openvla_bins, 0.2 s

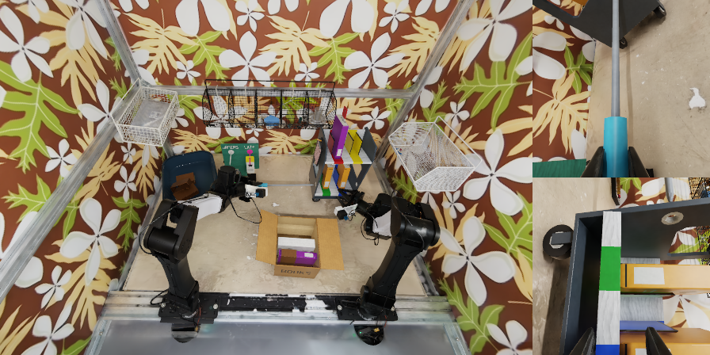R 329 72 968, -65 -49 58, 0 -77 -64, 37. L -29 35 936, 75 -13 65, 1 98 18, 17. Camera 880, 1 -63 -77

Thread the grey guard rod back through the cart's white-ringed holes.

128 129 128 128 128 128 105 128 128 128 128 128 128 0
